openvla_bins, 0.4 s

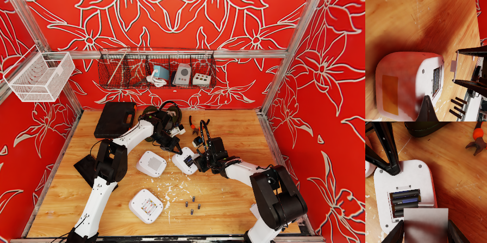R 80 181 922, -41 10 91, 80 -44 41, 53. L -12 153 947, 68 63 37, 54 -9 -84, 0. Camera 873, 0 -67 -75

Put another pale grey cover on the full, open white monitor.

116 138 124 137 115 119 33 128 128 128 128 128 128 0
